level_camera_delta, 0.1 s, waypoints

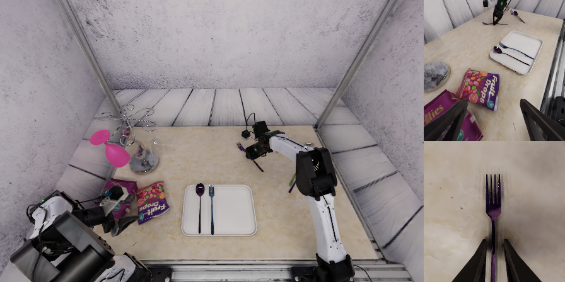R 198 786 593, -21 92 34, 85 0 53, 28. L -293 649 257, 67 57 47, 57 0 -82, 83. Camera 800, 0 75 66, 100 1 0

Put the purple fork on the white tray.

R500501499499501499472 L500500500500500501501
